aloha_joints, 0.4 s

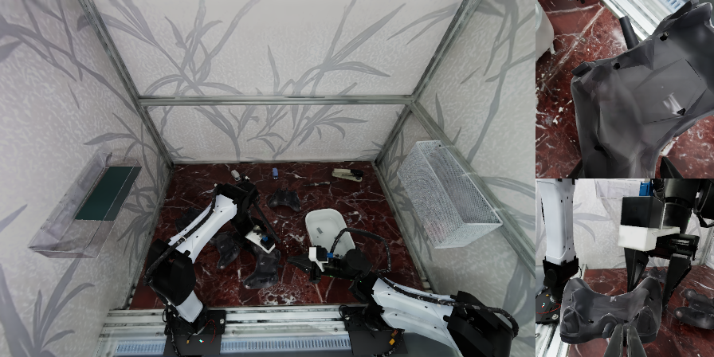R joints 46 59 10 50 -33 -2, 142 -17 210, 18 98 2, 98 -18 4, 2. L joints -29 97 85 -84 32 105, 199 88 176, -35 -40 -85, -74 68 -2, 52. Camera -82 64 912, 62 -2 -79, -2 -100 0
[-0.510, 1.698, 1.481, -1.472, 0.553, 1.826, 0.56, 0.810, 1.030, 0.174, 0.866, -0.579, -0.035, 0.02]

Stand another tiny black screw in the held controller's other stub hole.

[-0.510, 1.698, 1.481, -1.472, 0.553, 1.826, 0.12, 0.881, 1.205, 0.243, 1.020, -0.490, -0.035, 0.00]
